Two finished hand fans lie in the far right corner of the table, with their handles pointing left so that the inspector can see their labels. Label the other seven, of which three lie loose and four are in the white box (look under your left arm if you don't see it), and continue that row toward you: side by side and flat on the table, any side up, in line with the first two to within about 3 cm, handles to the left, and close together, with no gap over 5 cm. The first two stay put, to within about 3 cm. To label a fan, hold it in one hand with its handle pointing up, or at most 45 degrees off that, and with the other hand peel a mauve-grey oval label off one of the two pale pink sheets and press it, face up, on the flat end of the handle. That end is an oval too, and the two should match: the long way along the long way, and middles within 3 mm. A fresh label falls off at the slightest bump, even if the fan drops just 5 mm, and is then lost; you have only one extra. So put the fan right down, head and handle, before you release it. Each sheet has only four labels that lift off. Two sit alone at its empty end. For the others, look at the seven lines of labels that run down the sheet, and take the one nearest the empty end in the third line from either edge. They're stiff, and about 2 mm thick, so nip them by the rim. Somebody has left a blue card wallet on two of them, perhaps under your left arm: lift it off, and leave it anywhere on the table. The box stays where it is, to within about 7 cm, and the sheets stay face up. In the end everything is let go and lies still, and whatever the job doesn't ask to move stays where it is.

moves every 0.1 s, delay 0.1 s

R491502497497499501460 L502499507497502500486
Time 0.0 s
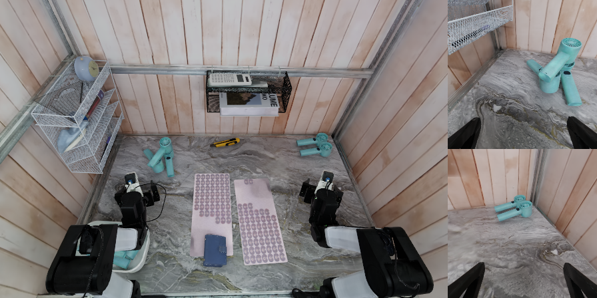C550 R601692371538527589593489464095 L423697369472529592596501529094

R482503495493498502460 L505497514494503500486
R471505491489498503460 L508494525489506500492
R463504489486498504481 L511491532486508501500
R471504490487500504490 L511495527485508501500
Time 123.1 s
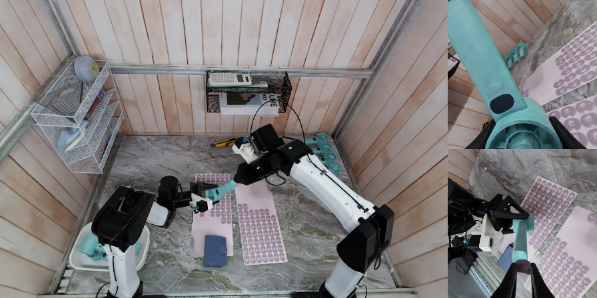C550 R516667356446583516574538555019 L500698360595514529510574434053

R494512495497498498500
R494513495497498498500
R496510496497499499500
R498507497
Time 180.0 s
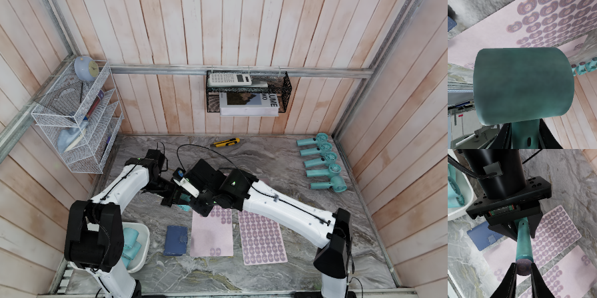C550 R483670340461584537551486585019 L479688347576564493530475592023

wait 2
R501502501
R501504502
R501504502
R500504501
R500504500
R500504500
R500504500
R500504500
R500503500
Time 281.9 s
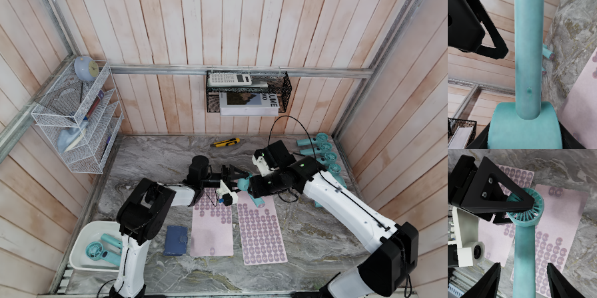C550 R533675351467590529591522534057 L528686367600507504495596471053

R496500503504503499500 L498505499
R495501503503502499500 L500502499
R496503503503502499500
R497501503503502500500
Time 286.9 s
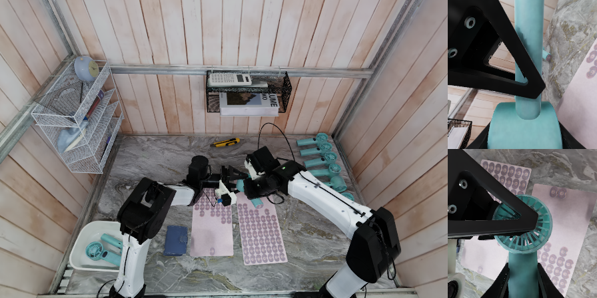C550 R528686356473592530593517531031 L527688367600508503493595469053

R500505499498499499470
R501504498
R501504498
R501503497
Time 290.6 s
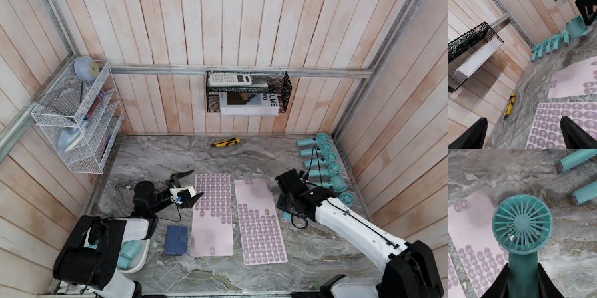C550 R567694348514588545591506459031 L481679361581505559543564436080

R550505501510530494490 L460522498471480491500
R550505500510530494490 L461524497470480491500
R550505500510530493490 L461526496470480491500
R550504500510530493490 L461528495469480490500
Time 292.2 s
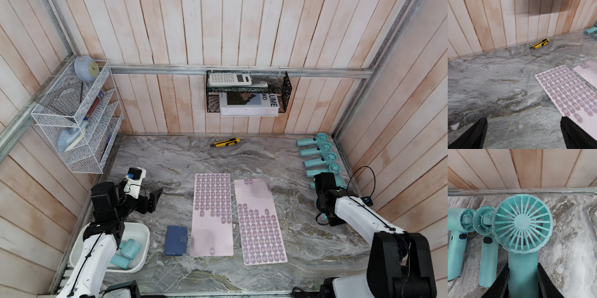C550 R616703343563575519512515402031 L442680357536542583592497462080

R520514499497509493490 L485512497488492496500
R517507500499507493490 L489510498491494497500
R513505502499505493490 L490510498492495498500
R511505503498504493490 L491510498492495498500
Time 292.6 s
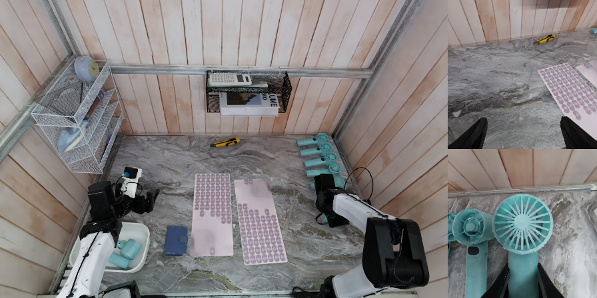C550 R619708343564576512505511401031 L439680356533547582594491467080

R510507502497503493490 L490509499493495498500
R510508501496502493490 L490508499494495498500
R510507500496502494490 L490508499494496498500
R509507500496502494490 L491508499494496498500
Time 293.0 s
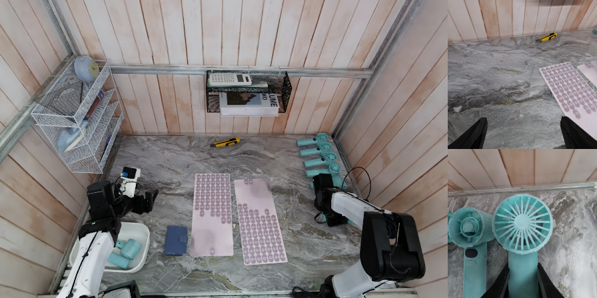C550 R620711344565576511505510401031 L438681356532549581595490469080

R509504500497502494490 L492507500494497499500
R509502500498502494490 L493507500495497499500
R509500500498502494490 L494508500495497499500
R509500499498502494490 L494510500495497499500
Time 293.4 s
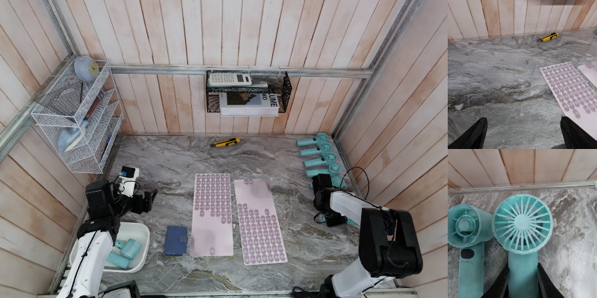C550 R620712344565576509505509400031 L437680356531550581595489470080

R509500499498502494490 L494509500495497499500
R509501498497502494490 L495508500496498499500
R508500498498502494490 L496507500497499499500
R506499499499501495490 L498504500
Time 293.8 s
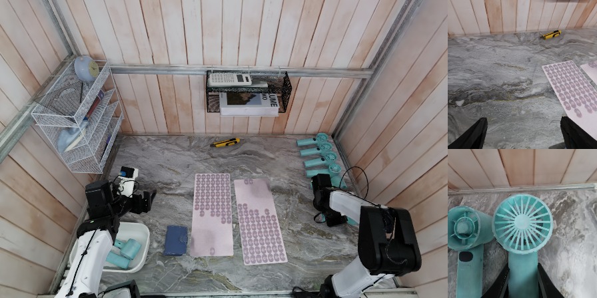C550 R621713344566574508504507400031 L436682355530552580595487473080

R504498500500501497490
R502499500
hold
hold
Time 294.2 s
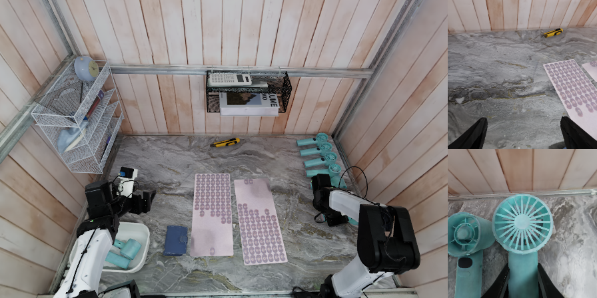C550 R622712344569572507503507400031 L435683355529553580595487474080

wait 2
R499503501
R499506502498500501490
R499506502
R499507503
R499507503498500501490
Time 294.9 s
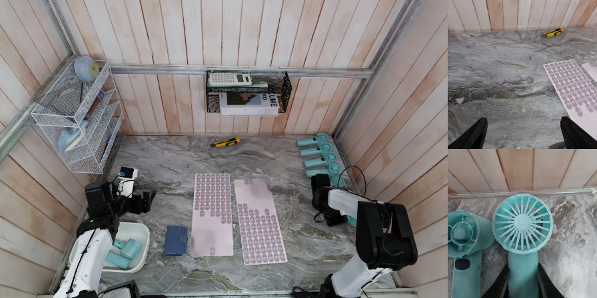C550 R622713345569572505503505400031 L435683355530553580595487473080

R499506503
R499507504
R499508503499499501490
R499507503
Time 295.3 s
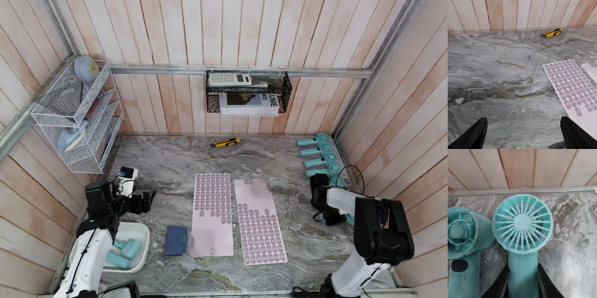C550 R622715345569572504503503400031 L436683355530553579595486473080

R499508504498499501490
R499508504
R499507503
R499507501498500501490
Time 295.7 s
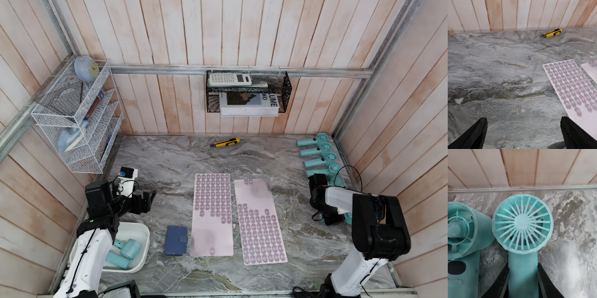C550 R622718346569572503503502400031 L436683355530553579595486473080

R499507500497500501490
R499509500497499501490
R498510498496499501490
R498510498497499501490
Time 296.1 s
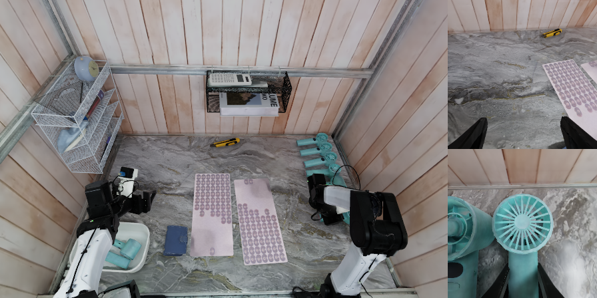C550 R622719347569572502503500400031 L436683355530553579595486473080

R498512498496500501490
R500500500500500500490
R500500500
hold
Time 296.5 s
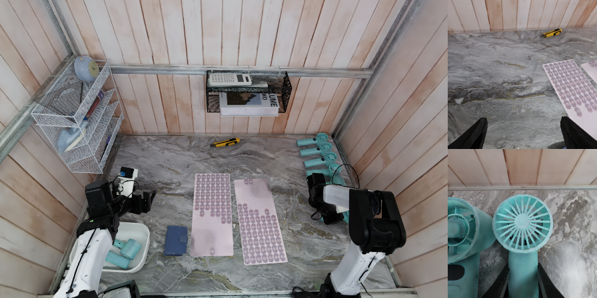C550 R623719348570571501503499400031 L436683355530553579595486473080

hold
R499501498
R498501498
R498501498
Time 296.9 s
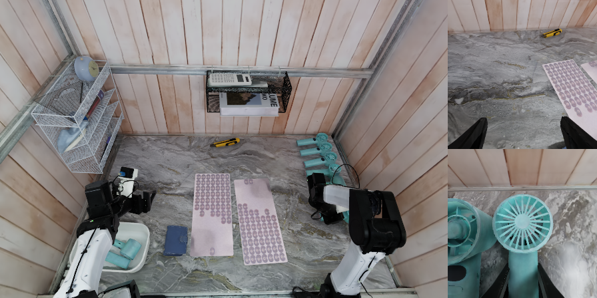C550 R623719348570571502503500400031 L436683355530553579595486473080

R498502497499500501490 L498500498500497499490
R498504497 L496501495499494498490
R498504497 L491503490498488495495
R498503497 L487505484497483494500
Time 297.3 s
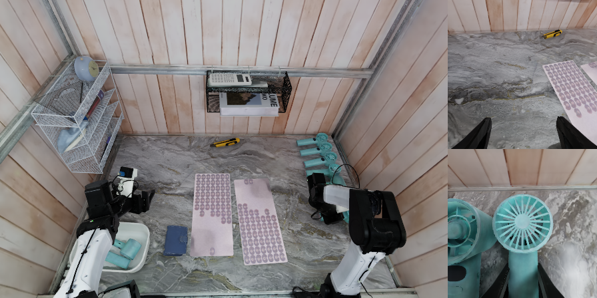C550 R623719348570571502503500400031 L435682355529552580596485474071

R498504497498500501526 L483511478494478491500
R498503498498500501526 L481515476492475490500
R495494498502498501523 L479519475491473488500
R491484498505497501500 L479522473489472487500
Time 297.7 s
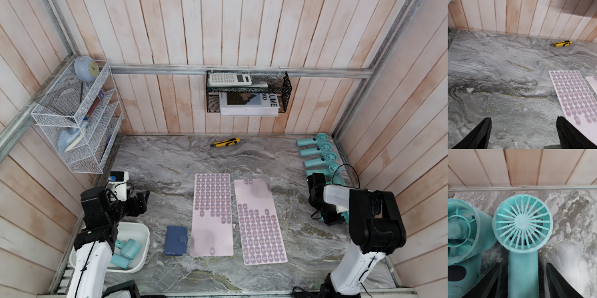C550 R623719348570571502503500400055 L431680351518550585597479491071

R484471501509492501500 L479523472489472487500
R478461508511488501500 L479523472489472487500
R481469508508489501500 L484523477490478490500
R482483511499486501500 L483524476490477489500
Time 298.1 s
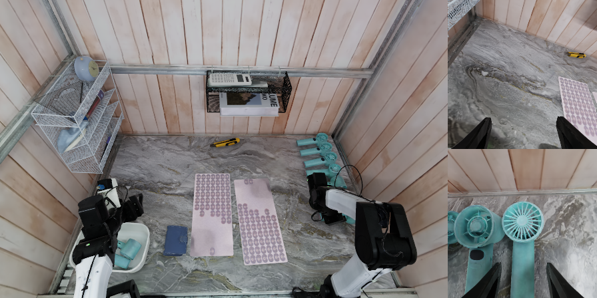C550 R619711348570570513509510401055 L426681345504552586594469515071

R482496512490482501500 L482525475489476489500
R478500515485477502500 L480525471489473488500
R475498520484474503500 L479525469489472487500
R474497523484474503500 L478526468489471487500
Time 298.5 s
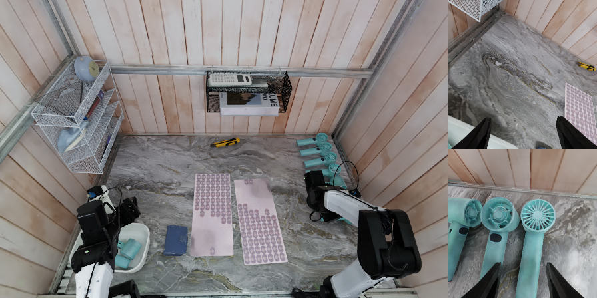C550 R615707351567571520524504403055 L422682341493555583585461534071

R474498523483473502500 L478527468488471487500
R473500522482473502490 L479527468488471487500
R473500521481472502490 L479526467489471487500
R473500521482472503495 L479521467490470487500
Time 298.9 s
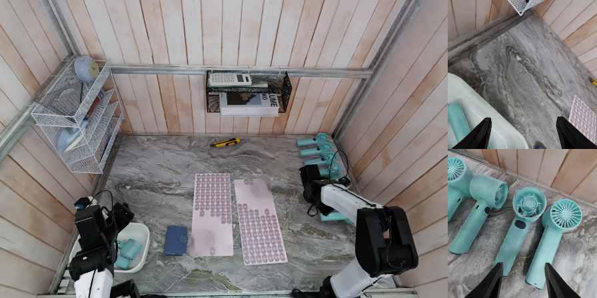C550 R608706357562575525546491412049 L416685334480562576569454556071

R473500521482472503500 L479519467490470488500
R473501520482472503500 L479517468490471488500
R472501520482472503500 L479513468491471489500
R471501520482472503500 L479512468492471489500
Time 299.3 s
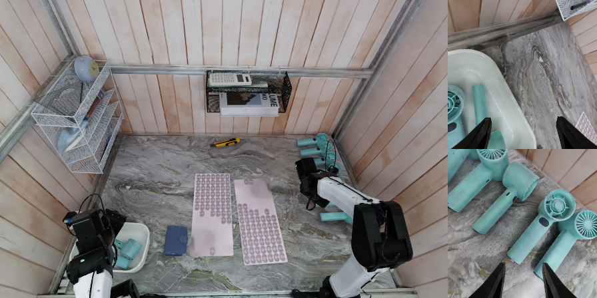C550 R602704363555579527566479427046 L410688327470569565546450574071

R471501519482471503500 L481514468491471489500
R470501518483471503500 L482514467491471489500
R470502517483471502500 L482514467491472489500
R470502516484471502500 L483515467490472489500
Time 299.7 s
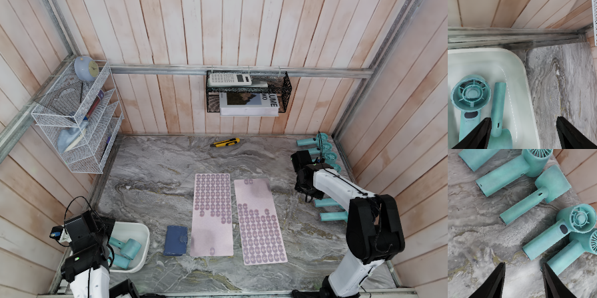C550 R596703368547584527581470450046 L404690321463576553520450585071

R470503516484471503500 L484516468489473488500
R470503515485470503500 L488523474486479488500
R469503514485470503500 L491528479485484488500
R467504513485470503500 L495528484485490490500
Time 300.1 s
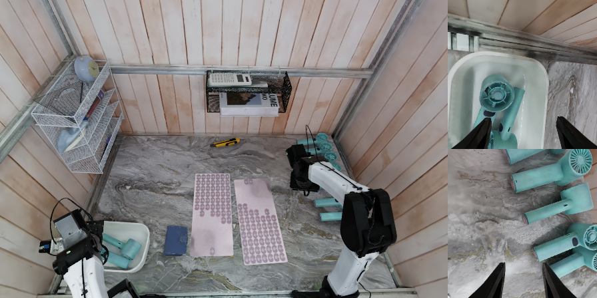C550 R590703373540588526591465476046 L399694315462584538494456590071

R467505513486470503500 L498523487487494492500
R467505512486469503500 L499513489491496496500
R467505511487469503500 L500505490495497499500
R466505510488469504500 L500502491496497500500
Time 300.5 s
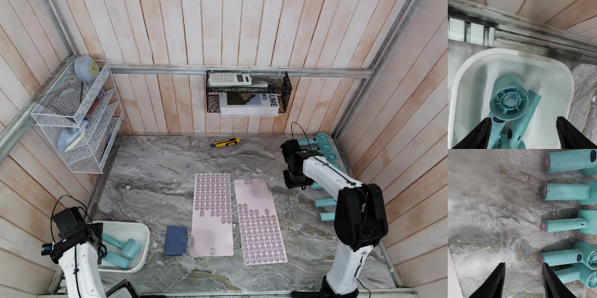C550 R583703377533591525593464505046 L398701314469591528486467593071

R466506509488469504500 L501502491496497500500
R466507508488469504500 L501502491496498500500
R465507509489469504500 L501503490496498500500
R465507507489468504500 L501503490496498500500
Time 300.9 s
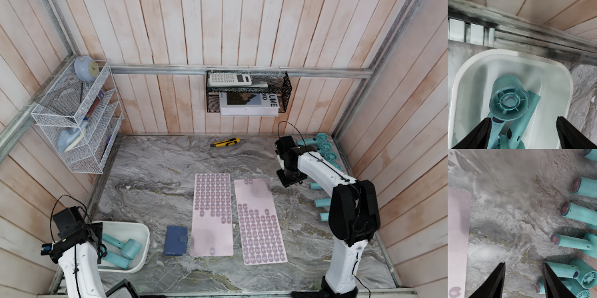C550 R575703379526594524589467533046 L397701314469591527486467593071

R464507506490468504500 L501503492496498500500
R464508505490468505500 L501502494497499500500
R464508505491468505500 L501502496
R464509504491468505500 L501501498
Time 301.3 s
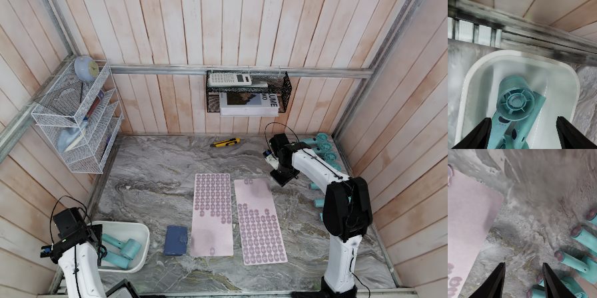C550 R568704381519596522576472558046 L397702312468592524484470594071

R463509504491468505500
R463508503491468506500
R462509503491468506500
R463509501491467506500
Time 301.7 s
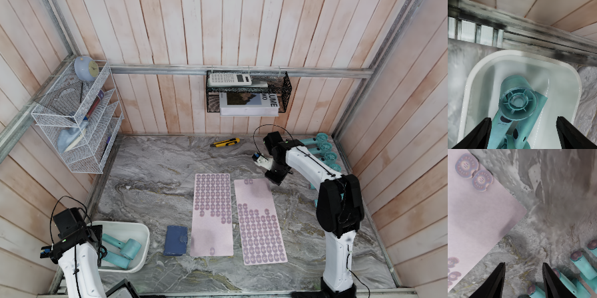C550 R560705383512597520557477579046 L398702311468592523484470594071

R463509501490467506500
R463509500490467506500
R463509499490468506500
R463510497490468506500
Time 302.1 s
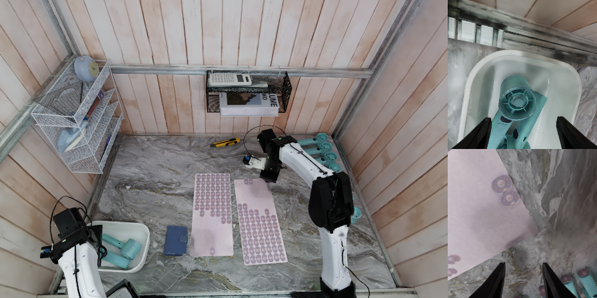C550 R552706386505599516533483593046 L398702311468592523484470594071

R463510495489468506500
R465513497490470505500
R469514497490474505500
R474515497491479505500
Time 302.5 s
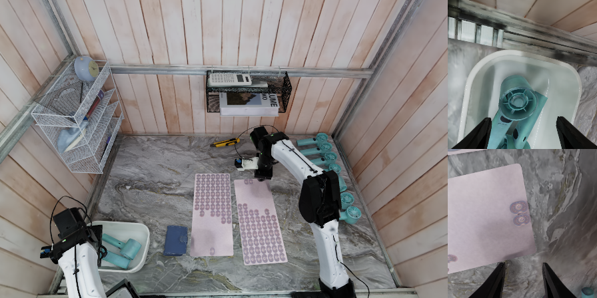C550 R544708388500599511508489599046 L398702311468592523484470594071

R480513494492485505500
R484512494493490504500
R485511495494493504500
R484512499496495504500
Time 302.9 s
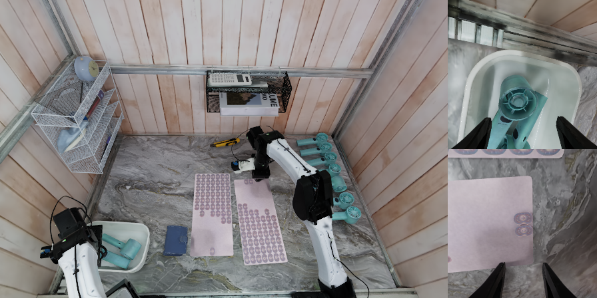C550 R541710389499600508496492600046 L398702311468592523484470594071

R484514499496495505500
R485515499495496505500
R484514501496496505500
R485511499496496505500
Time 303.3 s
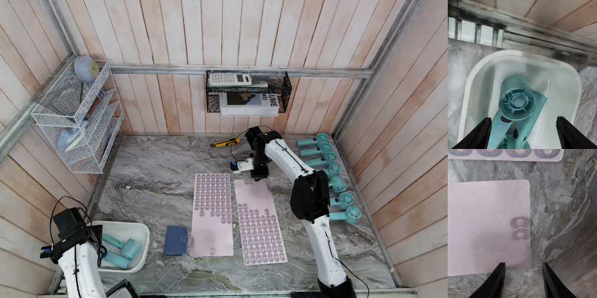C550 R540712391499600507494493600046 L398702311468592523484470594071

R487509496496497504500
R488507494496497504500
R488507494496497504500
R488507494496497504500
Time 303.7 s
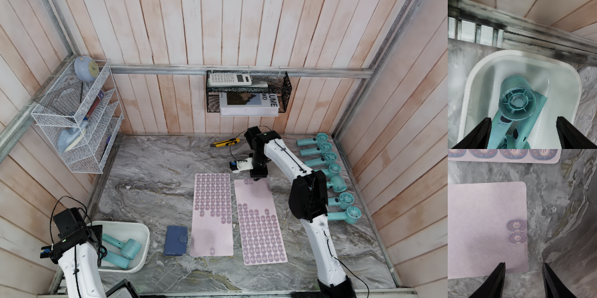C550 R540713391499600507494493600046 L398702311468592523484470594071

R488508494496497504500
R489507495496497504500
R492505496497498503500
R496502498
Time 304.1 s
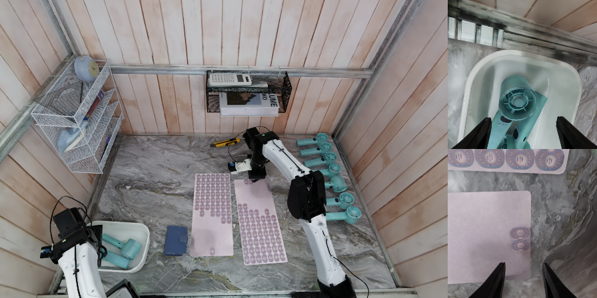C550 R537714390496600505492495600046 L398702311468592523484470594071

hold
hold
R501499501
R501499501
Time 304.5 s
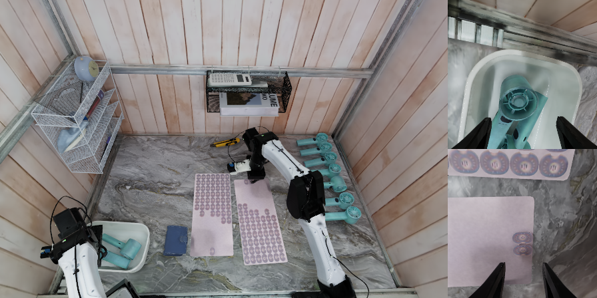C550 R536715390494600503492496600046 L398702311468592524484470594071

R501499501
hold
R501499501
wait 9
R502501501 L499503501498499499500
R502504501499500499500 L498506501497499498500
R502504501 L498506501496499498500
R501507500 L497506501496499497500
R502511498497500498500 L496505502496499497500
R503512497497500498500 L495504503496498498500
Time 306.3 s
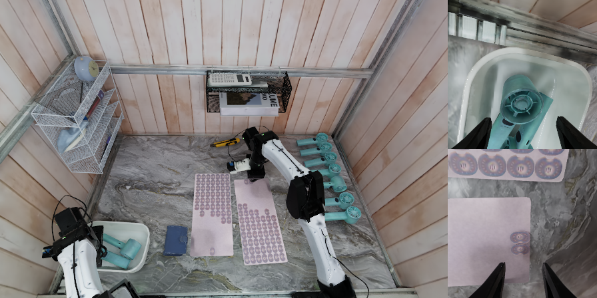C550 R536714390494600504492495600046 L398705311472594519483475595071

R503514497496500498500 L494502504497498498500
R503513497497500498500 L493500505497498499500
R502511497497500498500 L493499505
R502510498498500498500 L493500504498498499500
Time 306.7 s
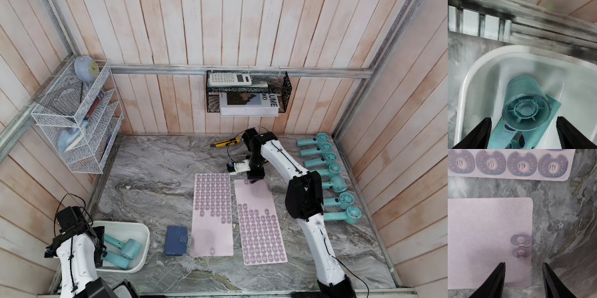C550 R536716390495600502492497600046 L398708311476596515482481596071

R502510498 L493502503498498499500
R502509498 L493501503497498499500
R502510499 L493502504497498499500
R503512499 L493501504498498499500
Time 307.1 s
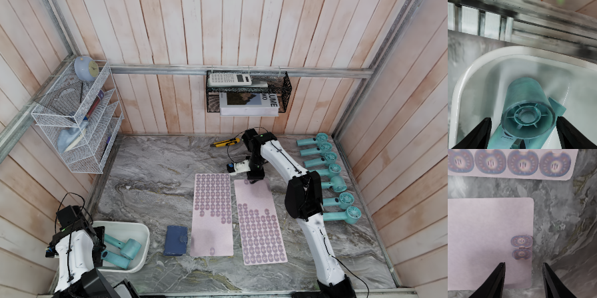C550 R536717390495600502492498600046 L398710311478597512481484597071

R503512499498500498500 L493501503498498499500
R503514499498500498500 L494502503498498499500
R502514498497500498500 L493503503497498498500
R502512498 L494502503497498498500
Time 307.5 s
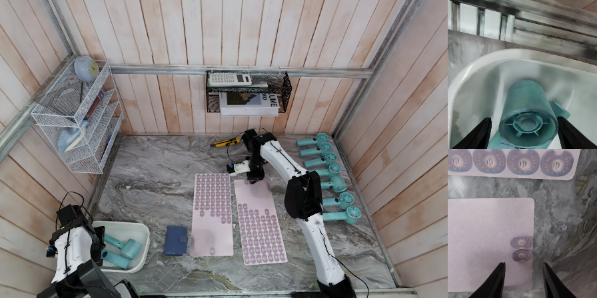C550 R536718390495600501492499600046 L397712311480598509481487597071

R502510499 L493503503497498498500
R502509499 L494503503497498499500
R502509499 L494503503498498499500
R502509498 L495500502
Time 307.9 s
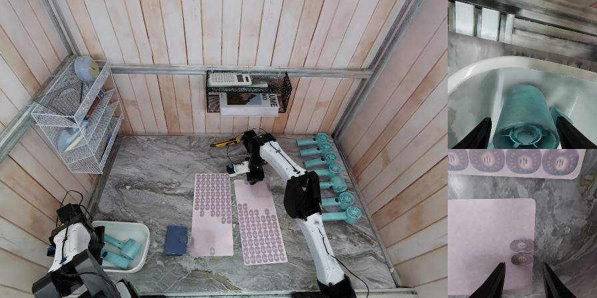C550 R536719390496600500492499600046 L396715312483598506480491598071

R502509499 L495497502
R502509499 L495496502
R502509499 L496496502
R501509498 L496496502
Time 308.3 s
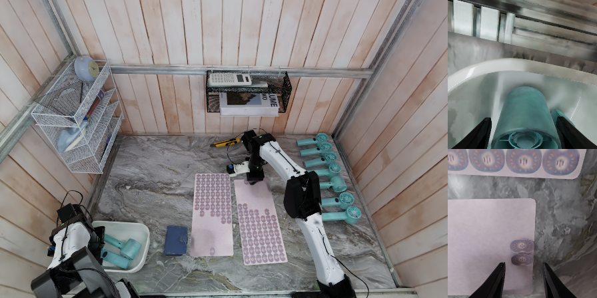C550 R536719390496600500492499600046 L396715312483598506480491597071

R501508499 L497497501
R502506499 L499499499
R502505499 L500501497
R501502499 L501501497
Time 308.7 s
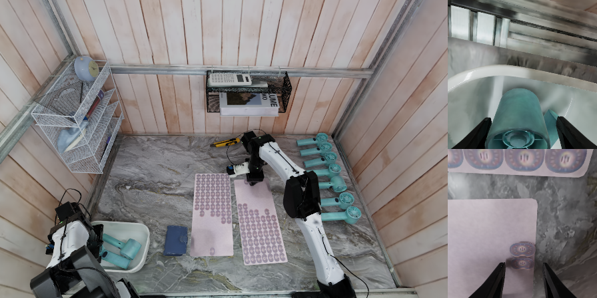C550 R537721390496600500492500600046 L395714313482598506479490597071

L501501497
L500500498
hold
hold
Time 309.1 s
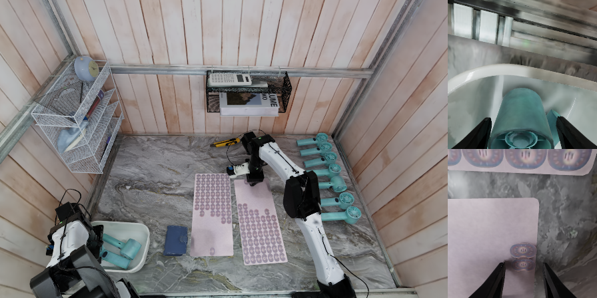C550 R537722390497600499492500600046 L395714313483598505479491597071

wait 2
R500503500
R501506500499500500500
R501506500
R500504500
R499503500
